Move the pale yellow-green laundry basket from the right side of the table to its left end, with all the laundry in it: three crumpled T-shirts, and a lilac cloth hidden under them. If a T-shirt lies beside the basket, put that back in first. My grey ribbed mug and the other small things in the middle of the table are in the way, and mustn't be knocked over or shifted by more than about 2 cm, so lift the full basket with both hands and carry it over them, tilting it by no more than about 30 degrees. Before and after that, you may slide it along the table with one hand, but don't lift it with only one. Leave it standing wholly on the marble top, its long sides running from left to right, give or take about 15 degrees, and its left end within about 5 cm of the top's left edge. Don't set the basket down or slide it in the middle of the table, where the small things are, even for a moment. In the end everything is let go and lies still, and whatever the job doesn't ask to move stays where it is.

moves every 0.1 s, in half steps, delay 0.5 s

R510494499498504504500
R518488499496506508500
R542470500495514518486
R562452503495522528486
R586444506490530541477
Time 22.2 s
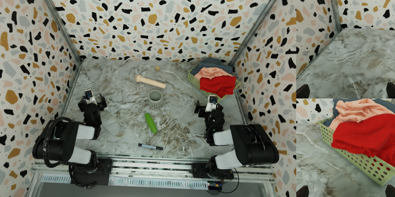C559 R586694362512525596599494489095 L419688366465521592594508534095

R598450503483534551484
R609474510475536557481
R607494519471536562488
R604522539469534564487
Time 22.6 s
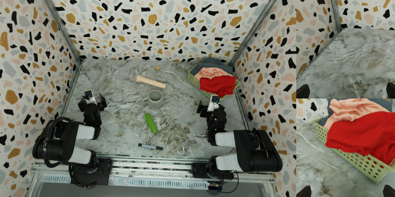C559 R594688362519526595598501480079 L419688366465521592594508534095

R601538553471532562492
R598548567475532559491
R598544573481532555494
R586534570486528549494
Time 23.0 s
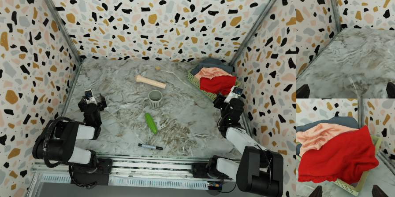C559 R612677365531534589590519462056 L419688366465521592594508534095

R573526560490526541500
R548518538492520532500
R531514524493514524500
R514510507495510518500
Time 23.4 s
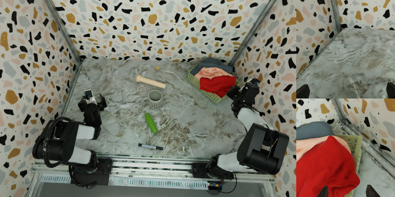C559 R630683377534554577574536443045 L419688366465521592594508534095

R508508502497506512500
R504506498498504508500
R504502500
R506498502
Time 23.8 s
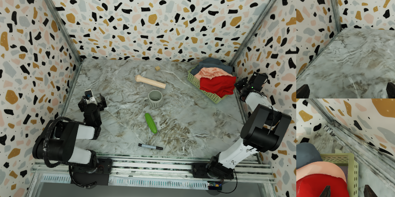C559 R641686386533563571560544433042 L419688366465521592594508534095

R506498502
R504498502
R502498502
hold
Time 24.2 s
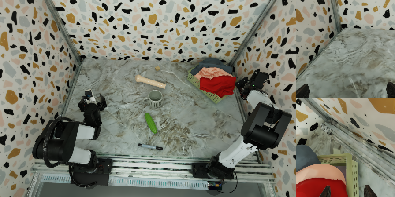C559 R641687385532564569557545432042 L419688366465521592594508534095

hold
R500508506
R501516510
R501536520500498500500
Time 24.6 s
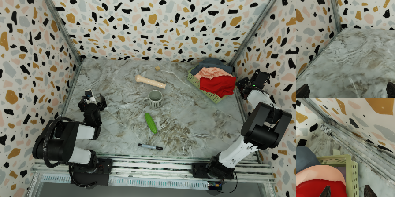C559 R642687385532565569556546431042 L419688366465521592594508534095

R503546528
R502548536504496496495
R500544538506496496495
R500534538508498494500
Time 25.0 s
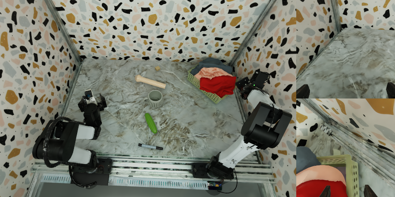C559 R642688386531566569556546431042 L419688366465521592594508534095

R498528540510498493500
R492532530506498496500
R491522524506498496500
R495506516504498496500
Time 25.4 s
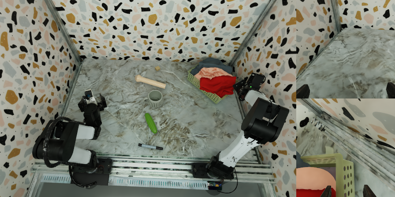C559 R643699388530569566555544429038 L419688366465521592594508534095

R495502512
R493500510
R492500508
R492500508
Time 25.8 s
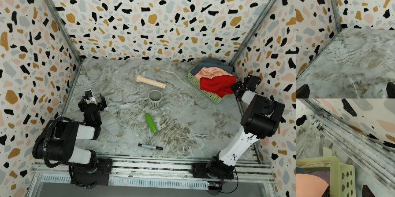C559 R643704392530566569556546431037 L419688366465521592594508534095

R492500508
R492500508
R492500506
R494500504
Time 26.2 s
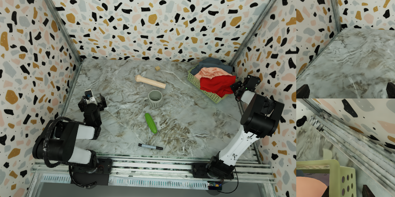C559 R643704392530566569556546431037 L419688366465521592594508534095

R494500502
R496502500
hold
hold
hold
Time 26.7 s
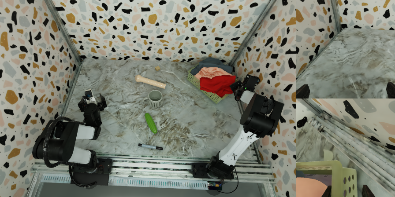C559 R643704393531565569556546431037 L419688366465521592594508534095

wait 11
R498502498500500500463 L512498497498502500500
R498502498500500500463 L524496495
R501506490498502500484 L552490489494506500500
R505510482498502504488 L571480482492508498500
R502512470498498504489 L597472475486510499491
R500512456498496504489 L611470472482508499491
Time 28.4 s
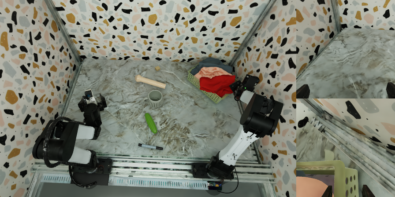C559 R642704394530564571558547433016 L419688366466521591594508534095

R493512438496490506490 L623476470476508501490
R492514424494486506490 L620488462470506504494
R491512410494482504490 L616494458468504506491
R491512400494480504490 L612494456468502508494
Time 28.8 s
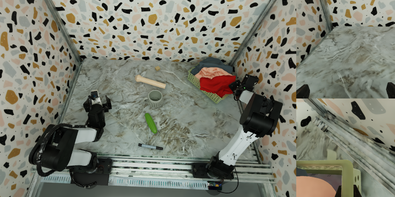C559 R642703394531563571560545434012 L432686364475524594597509524091

R489512396494478504490 L614498456468504510492
R487512397492476506490 L612506456469504512494
R483512397492474508490 L612510456471506512491
R479512397494474508490 L614510458473506511494
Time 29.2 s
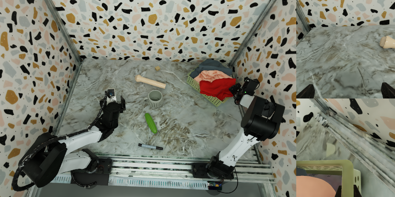C559 R640703385526562574564546439012 L462679359491534594599508507078

R473514395495474510490 L616510460474508509491
R467512398495474512490 L618510460474508509494
R463512400495472512490 L620510460474512509491
R459514398495472512490 L626512459474514509494
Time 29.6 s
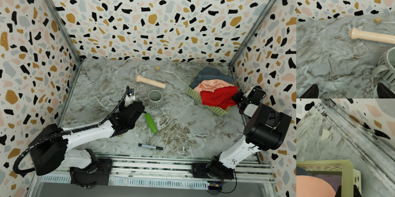C559 R639703371519562576572544446012 L487677354500547588599509495068

R455514404495472512490 L626520457472518509491
R453514410495472514490 L628526457470520510494
R454514424493476514490 L624536458466524510492
R455512434495478514490 L622544458464526510494
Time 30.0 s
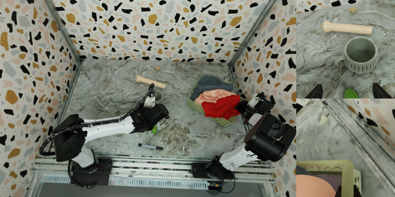C559 R638703357512562578577543454012 L511677348507557582599509485057

R457512446495482514490 L604548461466526510494
R460512454495486514490 L586550462469524512500
R464512466495490514490 L556542467475520513500
R469512472495494514490 L537532472481516513500
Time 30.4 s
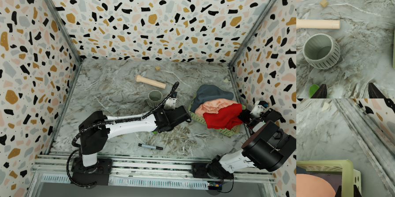C559 R636703348505562578581543461012 L533679344516565574596506474048

R471512475495494514490 L511520479489512513500
R473512475495496514490 L497512486493508510500
R473512477495496514490 L493510490497504510500
R473512477495496514490 L494506492498504508500
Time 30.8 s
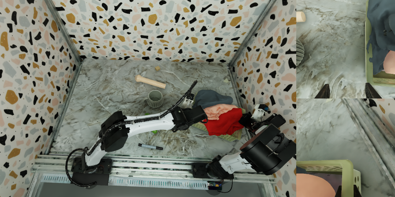C559 R634703343500562578584543466012 L552685340525575561592500462043

R475512477495496514490 L494506494498502508500
R475512479495498514490 L494506494498502508500
R477512483495500514490 L496504496498502506500
R479512487495500514490 L496504496
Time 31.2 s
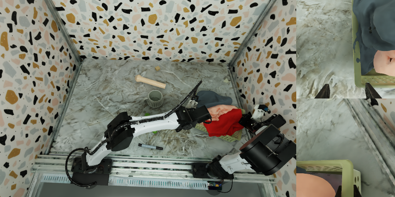C559 R634703343500562578584543466012 L553687339525578557591500459043

R482510491495502514490 L498504498
R484510491495502514490 L498504498
R486510493495502512490
R488510493495502512490
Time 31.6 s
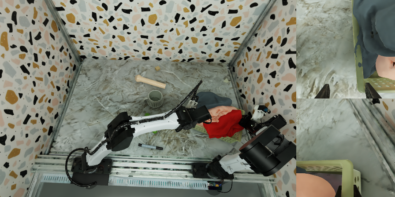C559 R633703342498562578584543468012 L553687338524579557591502459043

R488510495495504512490
R488510495495504512490
R490508495495504512490
R492508494495504510490
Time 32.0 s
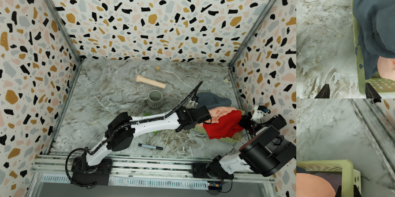C559 R632703341497562578585543469012 L552687338523579556591503458043

R492508494497504510490
R492508494497504510490
R494508494497504510490
R492508494497502510490
R492508496496502508490
R492508496496502506490
R494508496
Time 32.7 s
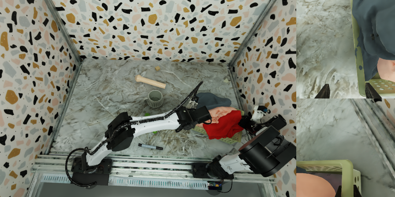C559 R632703341497563578584543468012 L552687338523579556591503458043

R496508494
R496508494
R494508496
R494508496 L506508500
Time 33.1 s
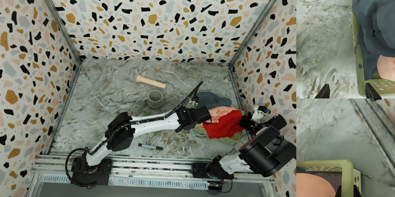C559 R632703341497563578583545467012 L552687338523579556591503458043

R496508496 L512516497500498500500
R496508494 L526534495500496500500
R496508496 L540548494500494500500
R496508496 L542554502502492498500
R496508496 L535550510504492498500
R496506496 L521546517504494498500
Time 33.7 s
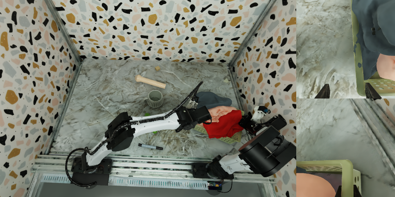C559 R632703341497563578583546467012 L553689337523580556591503458043

R496506496 L513552519
R498506496498502506490 L505550518
R498506496498502506490 L499550516500496506500
R498506496496504506490 L497544510498498506500
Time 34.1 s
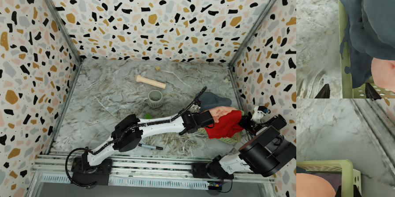C559 R632703341497563578583545468012 L559697337523579556591502459043

R496506498498502506490 L496544506498498506500
R496506498498502506490 L496544502496500508490
R498506496498504506490 L494544500496500508490
R498506496498504506490 L490542501496500508462
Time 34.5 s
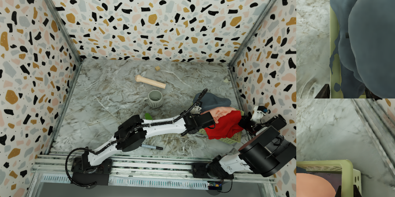C559 R632703341496563578584544468012 L561699339524578558592501460043

R498506496498504506490 L490540499495502510467
R496506498498502506490 L500538492494504506484
R494506498498502506490 L503538490494504504486
R494506498498502506490 L503538490494504504487
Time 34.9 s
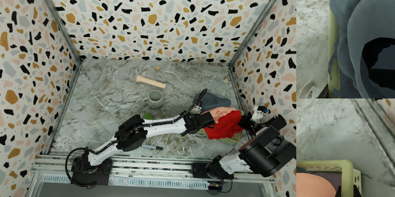C559 R632703341497563578584544468012 L561700340523577560593501462026

R494506498498502506490 L503538488494504504488
R494506498498502506490 L503538488492504504488
R494506498498502506490 L503538488494504504490
R494506498498502506490 L505538488494504504490
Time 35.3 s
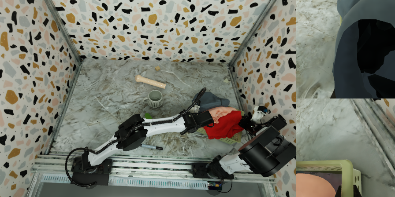C559 R632703341497563578584544468012 L560700341522577560593503463014

R494506498498502506490 L505538488494504504490
R494506498498502506490 L503538488492504504490
R494506498498502506490 L503538490494504504490
R494506498498502506490 L505538488494504504490
R494506498498502506490 L505538488494504504490
R494506498498502506490 L503538488492504504490
R496494498498500504490 L500510494496502502490
R496484500500500500490 L496482498500500500490
R488462505 L486460499
R478440509498498500490 L478438499498498500490
R461404520498494502490 L460402502498494500490
R450366535504488500490 L448370507500490500490
R437330555512482495490 L437340513502486496490
R430300574521478489490 L431322520506484492490
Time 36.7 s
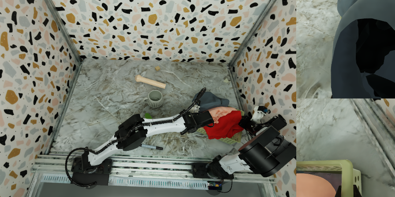C559 R632703340497563577584544467012 L559700341522577560593503463014

R410306581525476487490 L411334525507482490490
R394324578525476487490 L395350525507482490490
R374352575527478487490 L375382526509482490490
R364368577531480484490 L367404529511484487490
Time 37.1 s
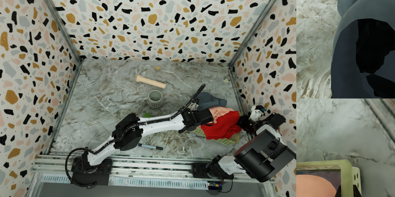C559 R623696340491574567580545461012 L551688340515582555593506465014

R356380581537482480490 L360422533515484483490
R355382592543486480490 L360430541521486481490
R355382600551488477490 L360434551525486479490
R355378610557490479490 L363432561529486480490
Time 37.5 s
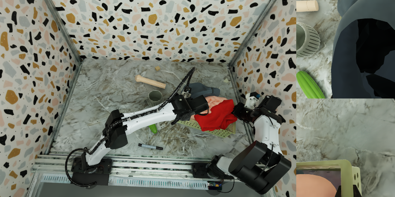C559 R606683346483576563581547465012 L535673341509584553595508471014

R356372622561490481490 L363428567533486480490
R351366636567488483490 L359424571535484480490
R343362640569488486490 L354422574537482480490
R337362641571488488490 L349418572537482480490
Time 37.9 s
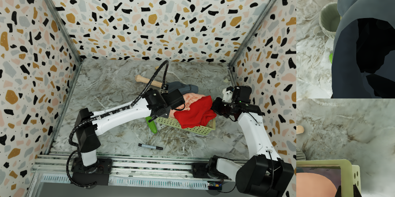C559 R574684348476582551583545467012 L503671339504588547597508476014

R333360641572486492490 L347418570537482482490
R329362639572488494490 L347420568539482484490
R327364635570488496490 L345422568539482486490
R324366631568488499490 L343424568540484490490
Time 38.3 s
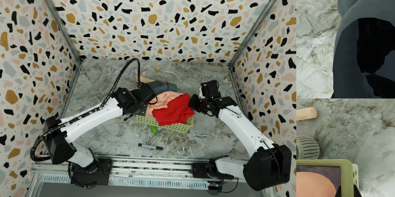C559 R548684354476585547587541472012 L477671342502589545598507481014

R322368625566488501490 L343424568540486492490
R322370621562490503490 L343426566540488494490
R327374609562490503490 L349432560540490496490
R331380597560490505490 L352436552542490498490
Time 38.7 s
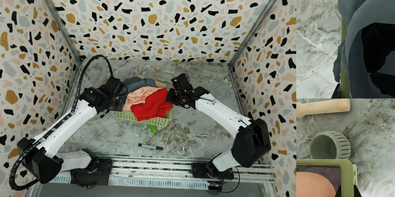C559 R524683362474584548589540478012 L454670345502589545599503488013

R345398572560492507490 L366452537542494500490
R357412555558494507490 L375466524542496500490
R373432529556496507490 L388488506542498502490
R379442514557496509490 L393496491542498504490
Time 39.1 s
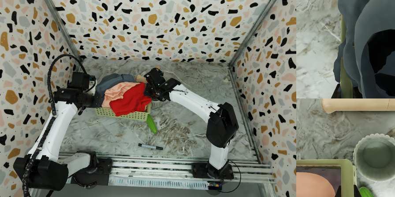C559 R492683371471583549591539487012 L424669348500589545600500498013

R382450502559496511490 L399502481544498508490
R376450498561496515490 L395496475549498512490
R374450500561494517490 L393494477551498517490
R372456499559496519490 L391494480549498520490
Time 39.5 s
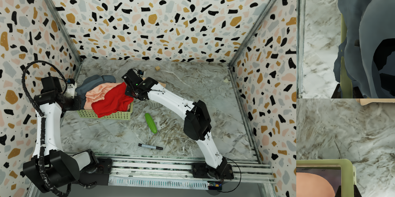C559 R472689368470582548592538492012 L405676342502589545600496504013

R384458506555496519490 L402496493547500518490
R394456511553498519490 L408498505545502518490
R411464519549496518490 L425502514541502516490
R417482520541494520490 L435508513535500516490
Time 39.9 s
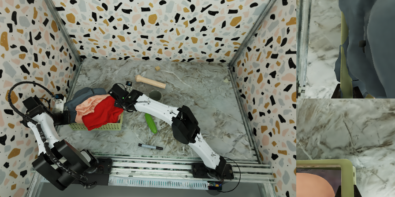C559 R458701357470581550593536496012 L392689327502588547599493508013

R427490524533492520490 L445504517527498519490
R433498525527492523490 L451504517521496519490
R435502525523490523490 L455498516515494519490
R437504525521488523490 L459496512511494515490
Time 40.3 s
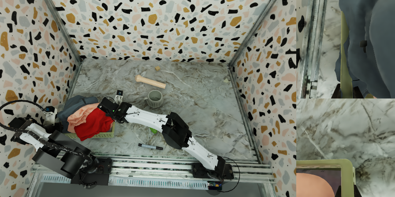C559 R450704353472576558594535499012 L384696322503583555599492507013

R439504523519488521490 L462492508509494514490
R441504521517488519490 L464488508509492514490
R443504519515488517490 L466486506509494514490
R445504519515488517490 L466484506509494512490
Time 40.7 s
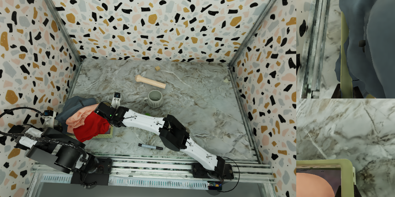C559 R449704353473572564594535500012 L382700323503579562600493505013

R445504519515488517490 L468484506509494512490
R445504519515488517490 L468484506509494512490
R445504519515488517490 L468484506509494512490
R445504519515488517490 L470484506507494512490
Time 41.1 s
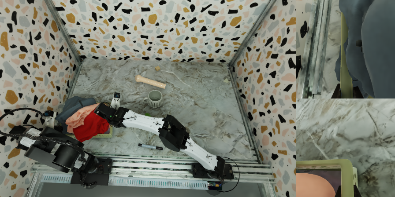C559 R448704354472570565593536500012 L381701324502578562600493505013

R449504519515488515490 L472484507507494512490
R451506517515488513490 L474484507507496510490
R453506516513488513490 L476486507505496510490
R455506516513488511490 L478486507504496508490
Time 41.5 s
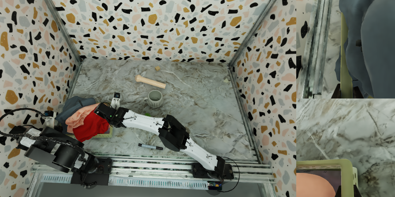C559 R448704354471570566593537501012 L381701324501578563600494505013

R459506514512488509490 L480486507504496508490
R459506514512488509490 L482488505504496506490
R459506514512488509490 L482488505504496506490
R480502507506494504533 L482488505504496506490
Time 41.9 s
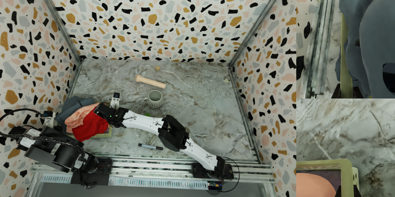C559 R447704354470569566592539501012 L380701324500577563600495506013

R500500500500500500533 L482488505504496506490
R498490504504500500524 L484488507504498506490
R487460515512496503500 L492490506
R487448515516492503500 L500496504500502502523
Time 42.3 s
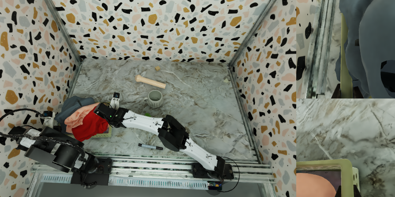C559 R446704354470569566592540501012 L380701324500577563600495506013

R487436517518492505500 L508502502500504498523
R489406519521492511500 L510498501498504498518
R487372523525492519500 L530500494493508490500
R493330526530492529500 L532492492493508490500
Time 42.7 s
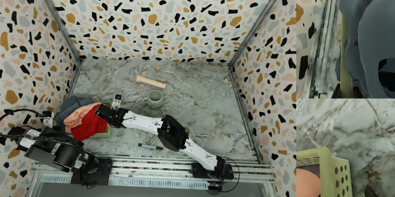C559 R448708352471573562591541495044 L379700323498577564600496507013

R498288538534496538500 L532482492491510490500
R503258552540498546500 L530454490492510492500
R506232570547504552500 L524426491490508495500
R498240576549504552500 L524396491490508497500
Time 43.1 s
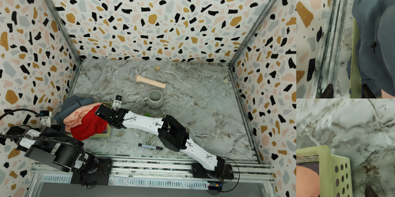C559 R449708349471576558592540494044 L376699325494575566599499510034

R488258579551502549500 L543392486487510487500
R467298566548498546500 L571422476480510471500
R455332552546496540500 L585446474478510461500
R449342551546494538500 L589478471478510459500
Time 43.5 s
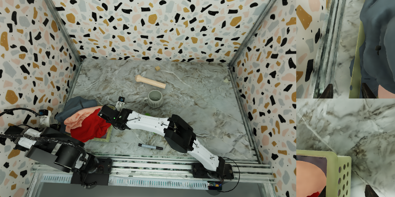C559 R455701344469579553591541493044 L374692326492573568599501510035

R447340551546494540500 L587500474478510459500
R445338551548494540500 L585526474478512459500
R445338551548494540500 L581538476478512461500
R445342551546494540500 L575544478478512463500
